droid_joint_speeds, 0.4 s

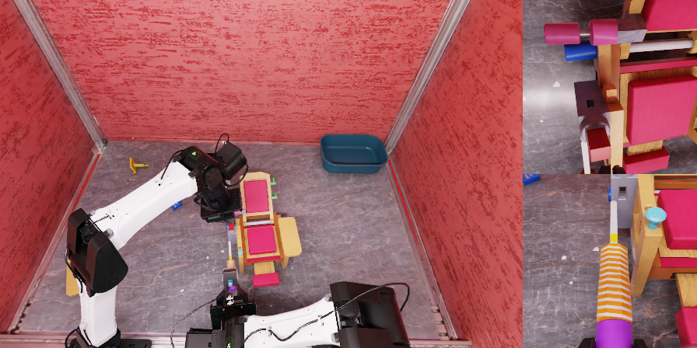R joints 92 97 55 -39 58 79, 133 2 98, 85 12 -51, 14 -99 0, 20. L joints -40 113 111 -77 9 -49, 294 15 169, 3 -24 -97, 12 -96 24, 0. Camera -117 -55 872, 63 -1 -78, 1 -100 2

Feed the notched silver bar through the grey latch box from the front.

[0.00, 0.00, 0.00, 0.01, 0.00, -0.01, 0.91, 0.00, 0.01, 0.01, -0.01, -0.01, 0.00, 1.00]
